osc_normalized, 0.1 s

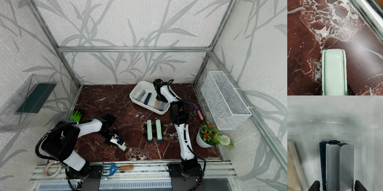R 511 -239 53, 22 -33 -92, -49 -85 18, 41. L 158 119 26, -30 -49 -82, -86 52 0, 26. Camera -108 -38 891, 63 -2 -78, -2 -100 1

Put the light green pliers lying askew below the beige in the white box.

[-0.012, -0.003, 0.112, -0.004, 0.017, 0.000, 0.13, -0.001, 0.003, 0.110, 0.000, 0.000, 0.000, 1.00]
